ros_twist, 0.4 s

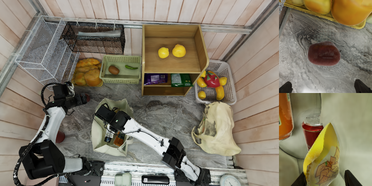R 267 161 146, 30 27 -91, 17 93 33, 55. L 382 406 123, 49 7 -87, 29 -95 9, 92. Camera 73 -2 930, 42 3 -91, 6 -100 0

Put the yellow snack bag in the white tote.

right_twist: {linear: {x: 0.002, y: -0.014, z: 0.056}, angular: {x: -0.25, y: -0.24, z: 0.13}}
right_gripper: {position: 0.056}
left_twist: {linear: {x: 0.000, y: 0.000, z: 0.000}, angular: {x: 0.00, y: 0.00, z: 0.00}}
left_gripper: {position: 0.093}
